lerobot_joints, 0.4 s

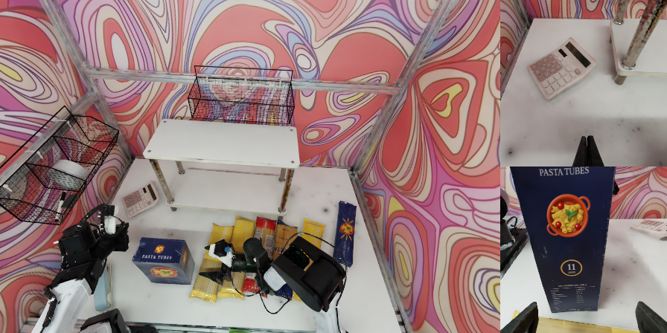R joints 47 115 34 69 -41 -8, 213 79 91, 4 99 -15, 100 -4 0, 81. L joints 22 51 24 -7 19 12, 293 361 145, 85 0 -52, 0 -100 0, 0. Camera -61 -64 861, 68 2 -74, 5 -100 2
{"right_j1.pos": 46.5, "right_j2.pos": 114.9, "right_j3.pos": 33.9, "right_j4.pos": 69.1, "right_j5.pos": -41.2, "right_j6.pos": -7.5, "right_grip.pos": 86, "left_j1.pos": 21.7, "left_j2.pos": 50.7, "left_j3.pos": 24.0, "left_j4.pos": -6.6, "left_j5.pos": 18.7, "left_j6.pos": 12.2, "left_grip.pos": 0}

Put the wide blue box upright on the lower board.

{"right_j1.pos": 52.0, "right_j2.pos": 119.0, "right_j3.pos": 35.3, "right_j4.pos": 76.7, "right_j5.pos": -36.3, "right_j6.pos": -2.6, "right_grip.pos": 100, "left_j1.pos": 21.7, "left_j2.pos": 50.7, "left_j3.pos": 24.0, "left_j4.pos": -6.4, "left_j5.pos": 18.7, "left_j6.pos": 12.2, "left_grip.pos": 0}
